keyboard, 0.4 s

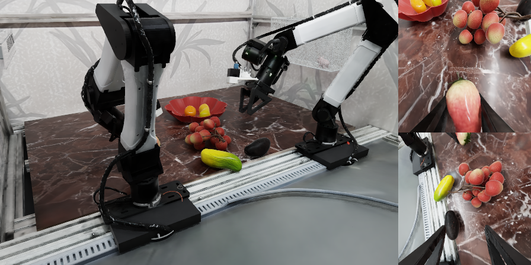R 152 318 879, -49 80 -34, -22 26 94, 67. L -148 392 779, 47 72 51, 70 4 -71, 47. Camera 445, 0 41 91, 100 0 0

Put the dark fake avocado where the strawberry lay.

L> d5 f10 s1 x4
